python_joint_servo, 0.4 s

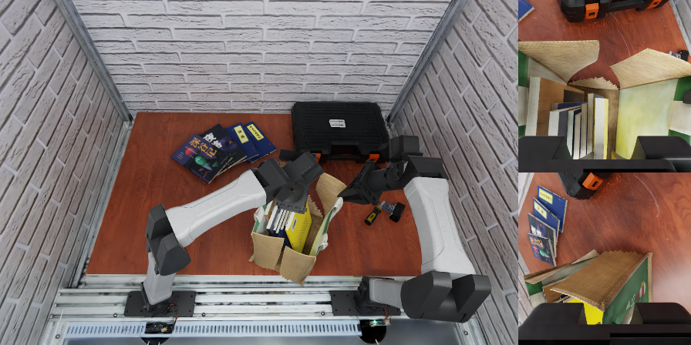R joints -5 76 77 -71 -29 35, 244 -220 232, 34 45 -83, -47 -68 -56, 11. L joints -61 112 114 -63 -7 -41, 216 -91 205, 35 -35 -87, -35 -91 23, 22. Camera -118 25 928, 54 -1 -84, -1 -100 1
right.servo_j([-0.084, 1.318, 1.339, -1.247, -0.505, 0.618])
right.gripper.move(0.011)
left.servo_j([-1.056, 1.953, 1.985, -1.100, -0.128, -0.713])
left.gripper.move(0.022)

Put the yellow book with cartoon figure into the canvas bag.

right.gripper.move(0.000)
left.servo_j([-1.046, 1.952, 2.139, -1.288, -0.134, -0.699])
